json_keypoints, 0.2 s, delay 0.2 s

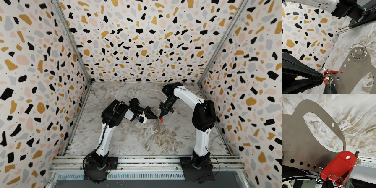R 267 -86 143, -43 44 -79, -37 -88 -29, 2. L 266 -52 125, -47 -88 1, -45 24 -86, 2. Camera -144 77 874, 64 -3 -76, -1 -100 3
{"right": {"points": [318.3, -138.2, 237.9, 271.1, -76.2, 146.1, 263.2, -95.2, 139.8]}, "left": {"points": [322.2, 53.8, 124.2, 261.1, -49.6, 115.5, 270.9, -54.7, 134.1]}}

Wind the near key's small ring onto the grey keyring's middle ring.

{"right": {"points": [316.6, -138.0, 235.6, 269.0, -77.1, 143.4, 261.6, -94.8, 137.7]}, "left": {"points": [323.9, 54.4, 127.5, 265.2, -50.5, 119.8, 274.4, -54.9, 137.0]}}
